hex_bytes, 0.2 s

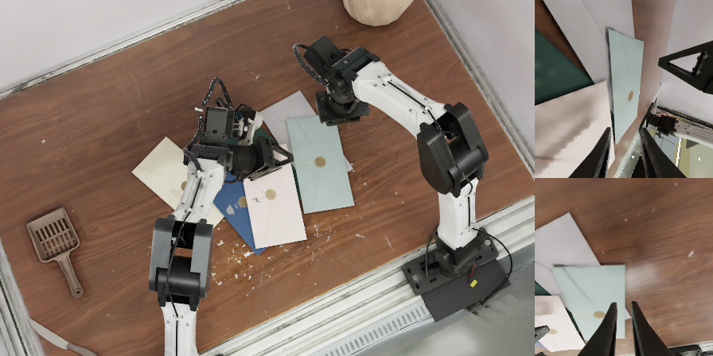R 157 1340 542, 2 100 1, 98 -2 18, 20. L 35 1343 446, 81 57 14, 57 -82 11, 40. Camera 1398, 0 96 29, 100 0 0

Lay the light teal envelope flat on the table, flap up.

7E280B8C87FB7F6800DCD8077FE8207FE8167F791B
